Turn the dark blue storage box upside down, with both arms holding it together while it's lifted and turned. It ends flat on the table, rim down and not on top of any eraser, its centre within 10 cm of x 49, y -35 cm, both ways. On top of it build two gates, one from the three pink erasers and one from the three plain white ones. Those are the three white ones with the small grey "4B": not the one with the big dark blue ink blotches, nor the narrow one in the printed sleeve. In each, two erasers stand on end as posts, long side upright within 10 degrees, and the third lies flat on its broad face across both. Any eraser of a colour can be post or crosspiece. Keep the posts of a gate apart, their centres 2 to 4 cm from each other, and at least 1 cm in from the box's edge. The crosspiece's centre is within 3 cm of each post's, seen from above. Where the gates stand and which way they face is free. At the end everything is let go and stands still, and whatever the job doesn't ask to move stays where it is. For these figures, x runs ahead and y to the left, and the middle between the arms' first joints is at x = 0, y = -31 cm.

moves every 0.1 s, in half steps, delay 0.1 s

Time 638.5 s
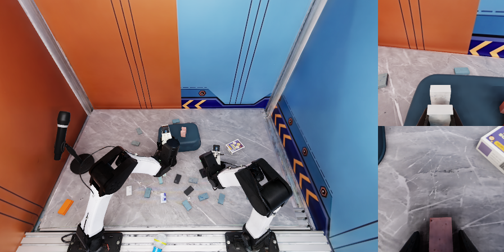C549 R532714371512570570599500483043 L467691402482521596598502518021

R500500500500502500469 L500500500500500500531
R500500500500500500483 L500500500500500500521
R500500500500500500490
R500500500500500500490
R500500500500500500490
L502490495
L501482490
L504466482
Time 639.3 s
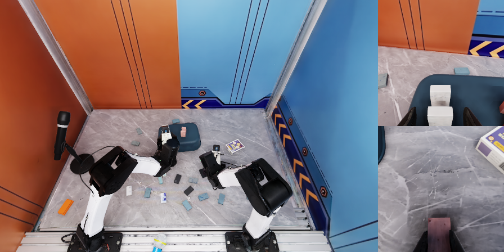C549 R532714371512570570599500483023 L467692402482521596598502518051

L506446474
R500484500 L505434449498502497500
R500468500 L506428425496506493500
R500466500 L505446435496504493500
R484448512 L492468433489500493500
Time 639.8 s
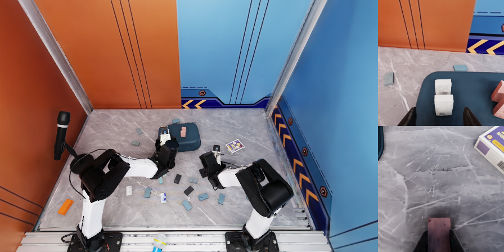C549 R532713370513571569599499483023 L468685393486524596599503514051

R469436522 L478488429485498494500
R467438523 L471496429484498495500
R460434523 L468494426485496494500
R456434520 L465496426484496493500
R455434521 L461504423483494494500
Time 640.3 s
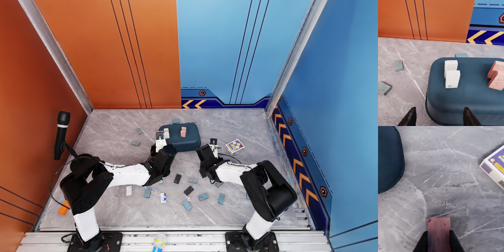C549 R526704375511571570599500485023 L463686381487533593599503513051

R450432526 L456508419483494494500
R451442523 L454512418483494494500
R451450523496506498490 L448516417481494495500
R450452521496506498490 L447518418481494495493
R451454523498506497490 L447520419481494495493
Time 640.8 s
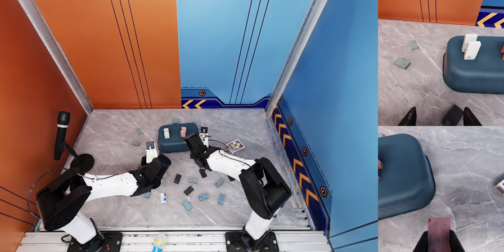C549 R514690382509570571599502485023 L454689367486544589599502515049

R449454524498506497490 L448524417479496496500
R467470514498506497490 L464518440485496497500
R467472514500506496490 L461518439485496497500
R465472515499506494490 L456522435484496495500
R450464526500506496490 L447526422482496496500
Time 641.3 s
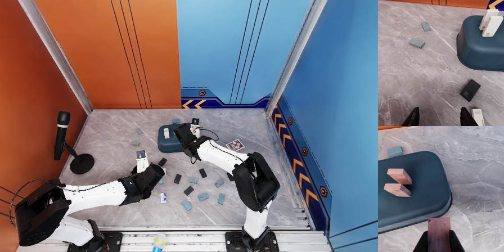C549 R505684387510570571599502484023 L446694355485553584599502516045

R446464531 L443528420479494496500
R451472532502506499490 L444530421480494497500
R460482527501506497490 L444532426478494498500
R471496518498506497490 L447532431481494499500
R479500512497506495490 L452526440481494499500
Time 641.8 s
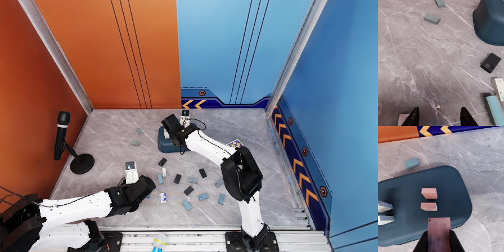C549 R494679395510570571599503484023 L437699342485562577598501518045

R486502508500504496490 L458524446484494500500
R490500506500504496490 L464520453487496501500
R493498504 L472514463489496501500
R491494505 L474512471492496502500
R491494505 L476508474492496502500
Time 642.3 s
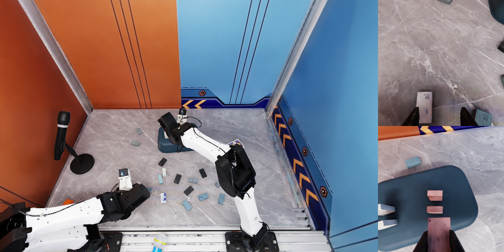C549 R492680396512571569599501483023 L432703335485567573598501520045

R491496505 L476508474492498502500
R490496506 L479506475494498501500
R491496505 L481506479494498501500
R492494502 L481506479495498503500
R494492501 L480506477495498503500
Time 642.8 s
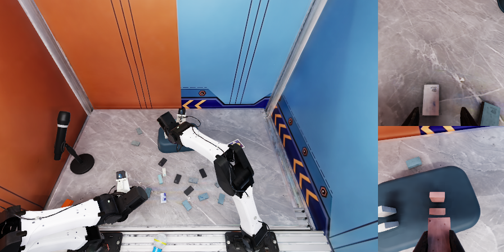C549 R492681397512571569599500483023 L430704332485570570598501520045

R494492501 L482504480495498503500
R494492501 L484502484
R494492501 L487500489
R496494500 L488500491
L488498491
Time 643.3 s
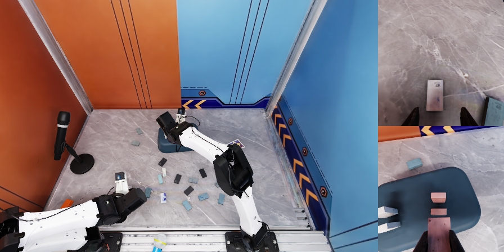C549 R491680397512570570598501482023 L429705331485571569598501520045

L488498491
L491498492
L493498495
L495500498
hold
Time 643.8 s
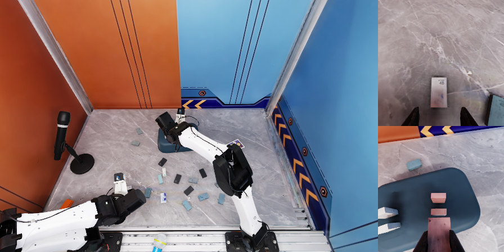C549 R491680397513570570598500481023 L428705329484571568598502521045

hold
hold
R501500513 L496498514
R502500524 L494498526
R505504536500502500490 L493512536
R508510539 L501526538
